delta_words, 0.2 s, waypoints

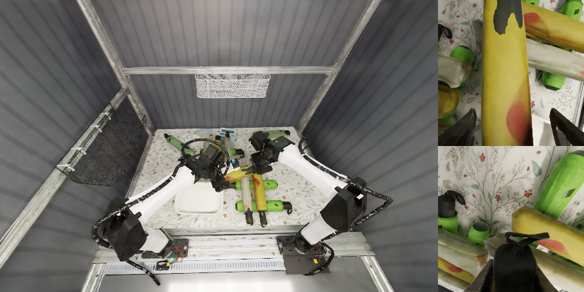R 184 637 372, -7 97 22, 34 23 -91, 36. L 24 628 308, 53 83 17, 32 -1 -95, 76. Camera 795, -1 77 63, 100 1 0

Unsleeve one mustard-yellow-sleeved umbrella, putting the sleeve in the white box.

R tipaway 0 close 36 L right 2 down 12 away 5 ccw 1 close 22
